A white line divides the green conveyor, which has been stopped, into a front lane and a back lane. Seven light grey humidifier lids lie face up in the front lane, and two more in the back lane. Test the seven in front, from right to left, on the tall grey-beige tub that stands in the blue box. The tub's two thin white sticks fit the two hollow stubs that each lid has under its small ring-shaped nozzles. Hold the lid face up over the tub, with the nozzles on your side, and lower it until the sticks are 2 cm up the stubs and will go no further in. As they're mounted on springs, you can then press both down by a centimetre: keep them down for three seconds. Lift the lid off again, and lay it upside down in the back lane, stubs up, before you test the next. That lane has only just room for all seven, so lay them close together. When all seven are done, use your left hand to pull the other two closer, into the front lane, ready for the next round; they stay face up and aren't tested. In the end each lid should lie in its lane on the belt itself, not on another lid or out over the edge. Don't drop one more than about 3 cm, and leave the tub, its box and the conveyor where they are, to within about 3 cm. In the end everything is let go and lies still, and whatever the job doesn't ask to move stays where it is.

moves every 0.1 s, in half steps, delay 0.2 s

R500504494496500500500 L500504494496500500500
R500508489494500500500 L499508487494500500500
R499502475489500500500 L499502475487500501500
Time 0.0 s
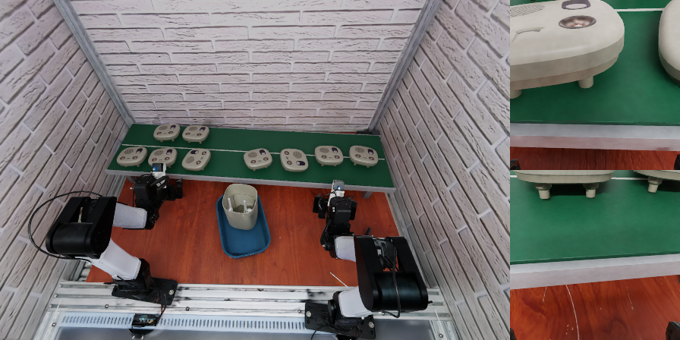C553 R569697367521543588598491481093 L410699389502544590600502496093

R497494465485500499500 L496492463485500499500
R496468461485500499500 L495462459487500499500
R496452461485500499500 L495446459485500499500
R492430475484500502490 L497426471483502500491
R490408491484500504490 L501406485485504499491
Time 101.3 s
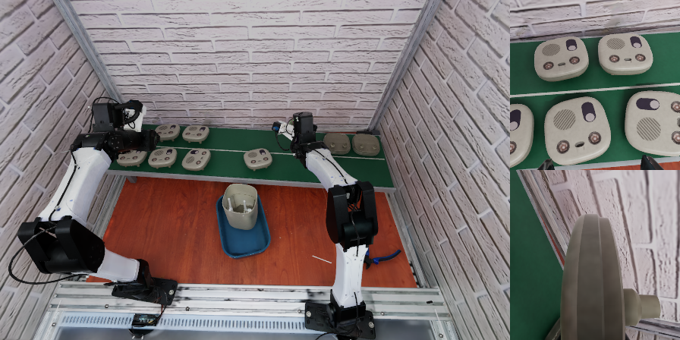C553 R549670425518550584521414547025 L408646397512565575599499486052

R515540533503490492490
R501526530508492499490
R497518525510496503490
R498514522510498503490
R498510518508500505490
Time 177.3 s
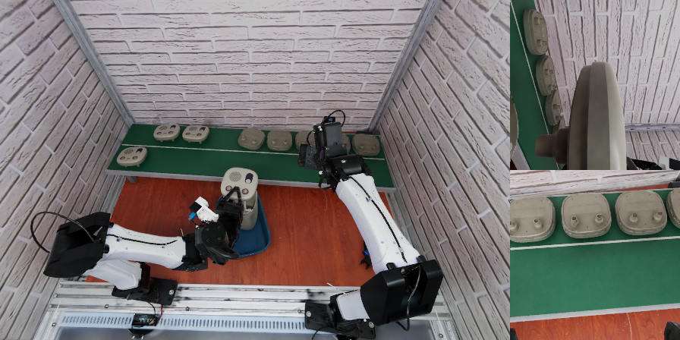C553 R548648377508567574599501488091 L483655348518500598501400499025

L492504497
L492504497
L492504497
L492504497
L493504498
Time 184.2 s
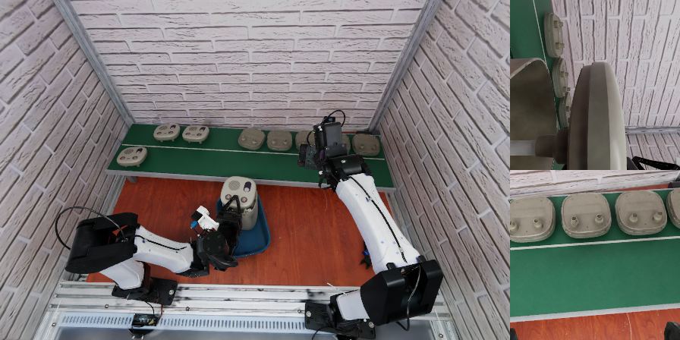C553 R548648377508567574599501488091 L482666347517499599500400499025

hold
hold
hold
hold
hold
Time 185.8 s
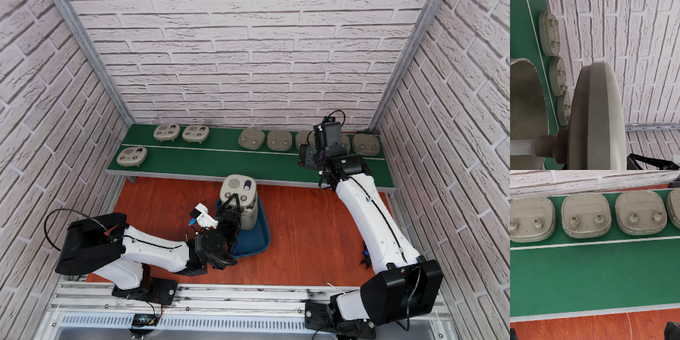C553 R548648377508567574599501488091 L482662347518500598503400500025

L499462503502494489490
L499468503502494489490
L499470503502494489490
L498470501502494489490
L498468501501494487490
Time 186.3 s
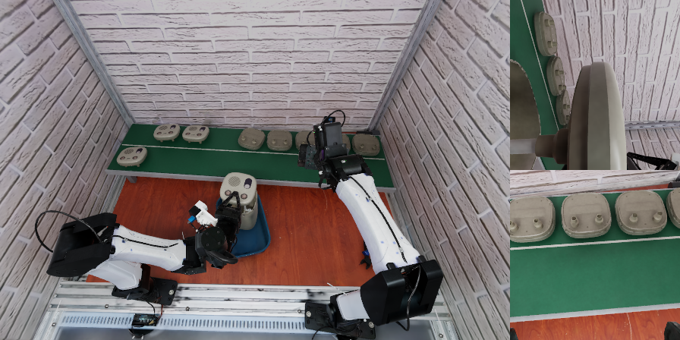C553 R548648377508567574599501488091 L482660347519501598506400500025

L496470501502494489490
L494478502503496490490
L496488500502498493490
L498494501
hold
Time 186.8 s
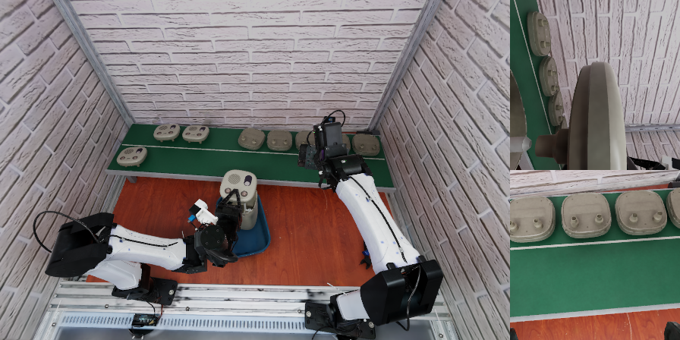C553 R548648377508567574599501488091 L482656347517499598501400499025

hold
hold
hold
hold
hold
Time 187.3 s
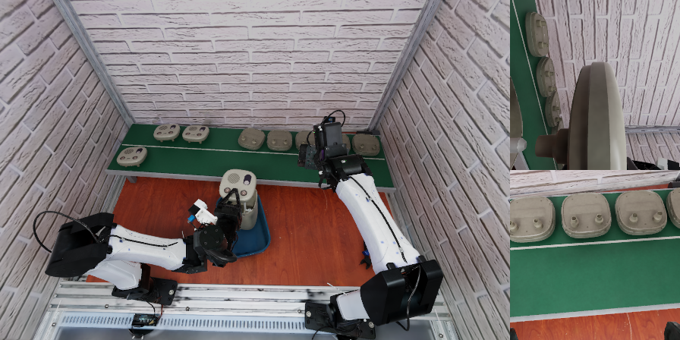C553 R548648377508567574599501488091 L482656347517499599500400499025

L500502500500500504490
L500502500498500507490
L501488504498500518490
L504472505499500526490
L514448518503502546490
L522438528506504564490
L528444551509506589490
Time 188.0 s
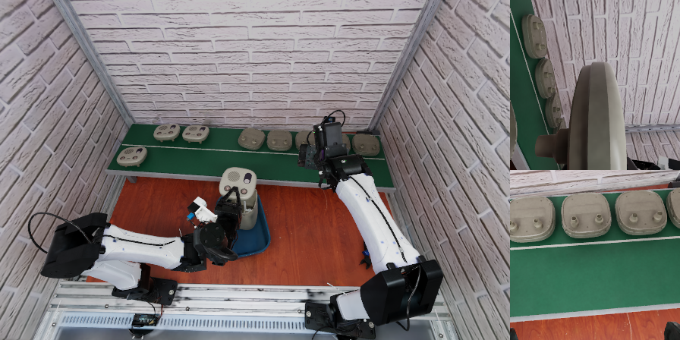C553 R548648377508567574599501488091 L483650347517499599507400498025

L532456567512506607490
L532484582511508622490
L537510591508510632490
L540540596505512640490
L538554599502514643490
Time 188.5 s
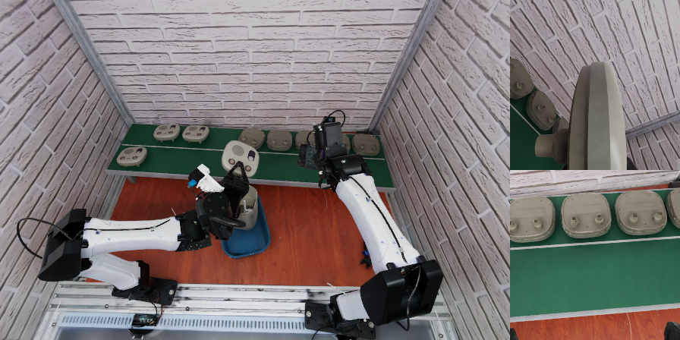C553 R548648377508567574599501488091 L486635361515500599555417491025

L529556602501518641490
L520552606500520637490
L510554608499522636490
L504556610498524634490
L494562612496528633490
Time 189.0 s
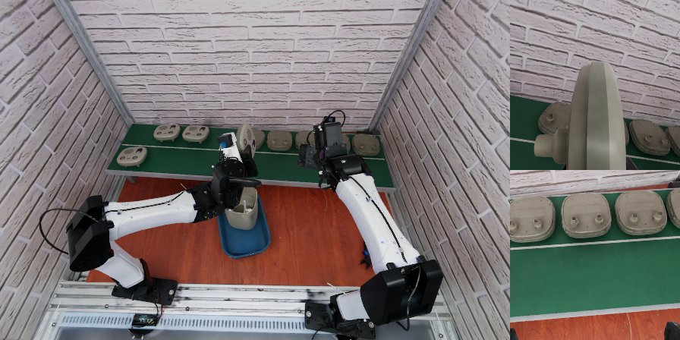C553 R548648377508567574599501488091 L489641383516512598598483486025

L488566612493530631490
L475568613492534630490
L469568613492536628490
L458572613490540624490
L450574614489544620490
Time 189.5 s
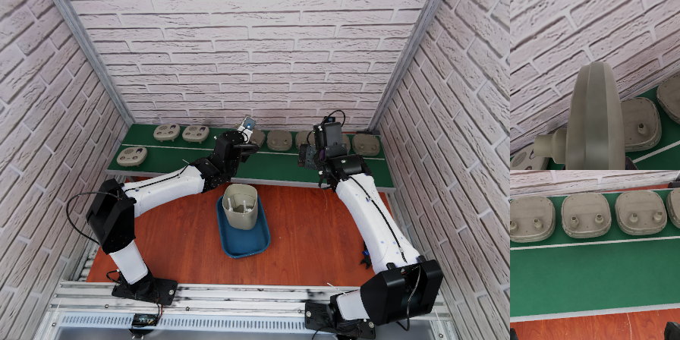C553 R548648377508567574599501488091 L483650406514527595578556472025

L440584609488544612490
L434592607487544606490
L436602594488538586490
L440606583489534571490
L459596561492524546490
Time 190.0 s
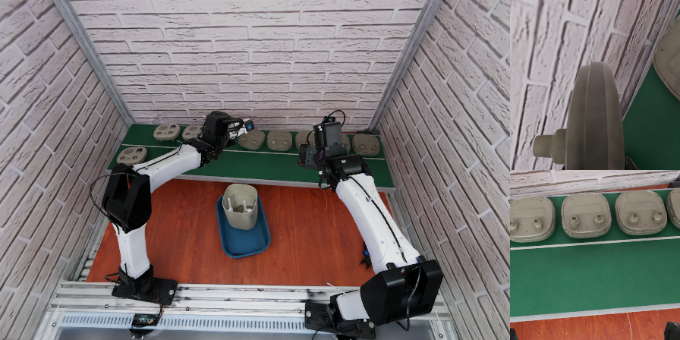C553 R548648377508567574599501488091 L468663428510543590520588456025

L478578549496516527490
L499554535500510511490
L510538531505506502490
L512524525507504497490
L511518522507502495490
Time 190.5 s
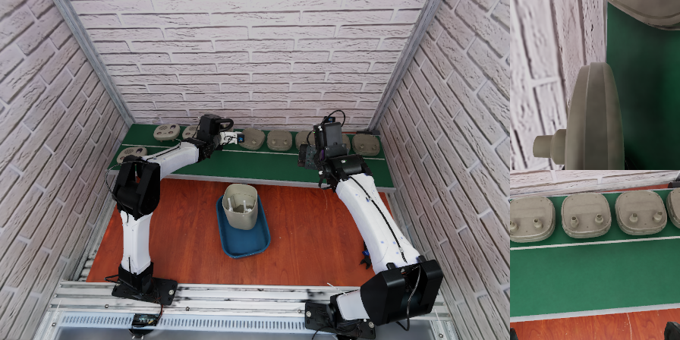C553 R548648377508567574599501488091 L460680435507552585495585448025

L509514518505502496490
L508514516504500494490
L508514514
L506514515
L506514515
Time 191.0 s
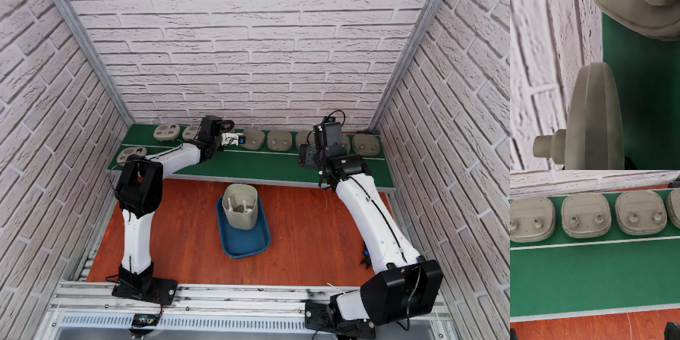C553 R548648377508567574599501488091 L461681436508551586494586449025

L505514513
L504512511
L503504507
L500494506
L500492504
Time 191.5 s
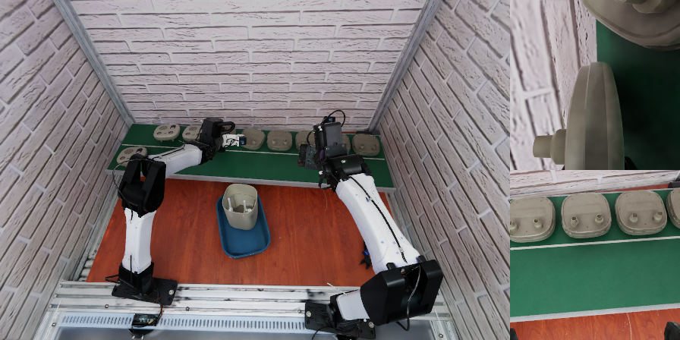C553 R548648377508567574599501488091 L461684438509550586495586450025

L499496503
hold
L497504499
L497502499
L497504499
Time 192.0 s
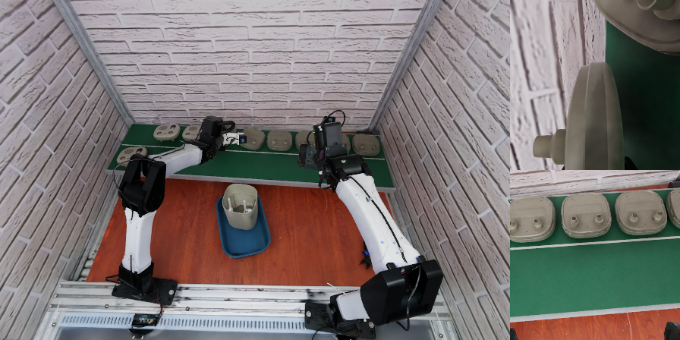C553 R548648377508567574599501488091 L462682438509549587497587451025

L497504499
L497504499
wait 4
L499502498499500503520
L499504498499500503520
L499504498499500503515
L501504497
L501504497
L501504497
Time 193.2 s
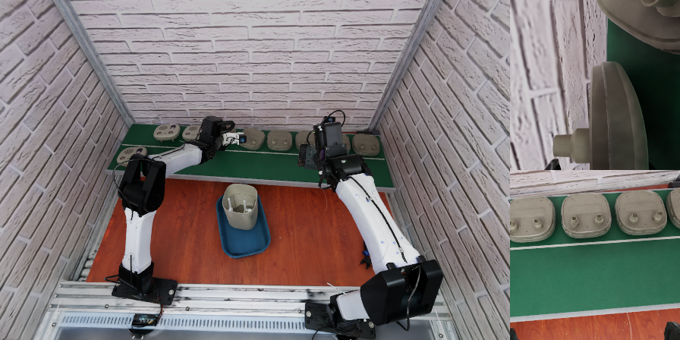C553 R548648377508567574599501488091 L462682438509549587497587451044

L500510496494502502500
L500518494491502504500
L500526494488502502500
L500530494488502502500
L500526483490500502500
L502524471492500501500
L500522455492500501500
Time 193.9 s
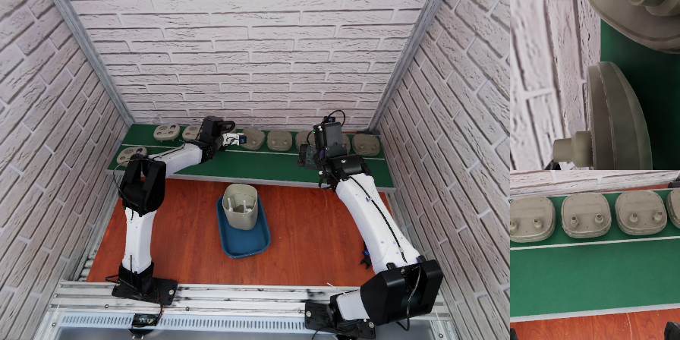C553 R548648377508567574599501488091 L462683438509551586496586449044

L496520439492500501500
L495502433
L501474435
L501476446
L500476461500500496500
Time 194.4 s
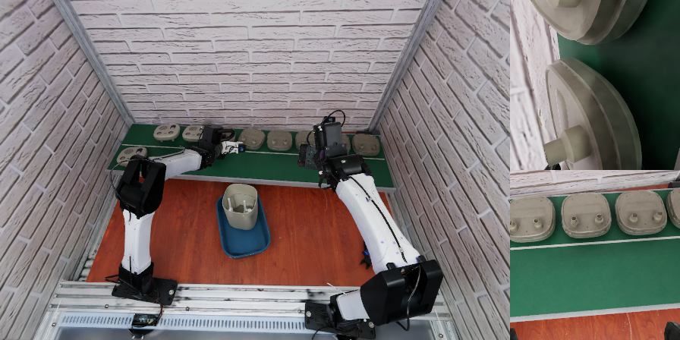C553 R548648377508567574599501488091 L460690430508556582494583444044

L497482475
L496490480
L496494480
L496496480
L496494480
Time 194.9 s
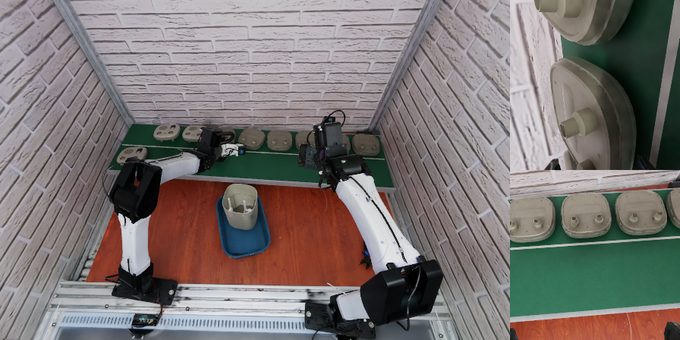C553 R548648377508567574599501488091 L461688427509555583494584446044

L496494480
L498492484
L500494489
L500502494
L500510494
L500512496
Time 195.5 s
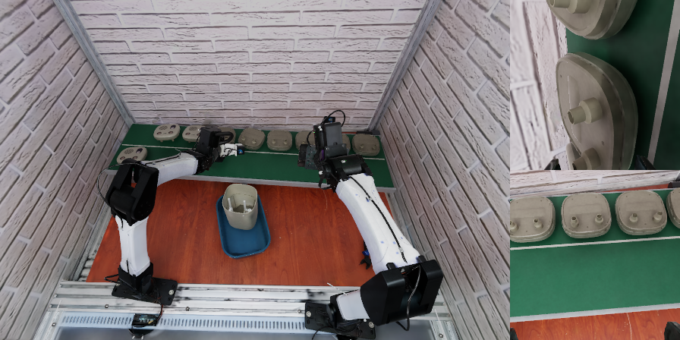C553 R548648377508567574599501488091 L460686426510554584496584446044

L501508497
hold
hold
hold
hold
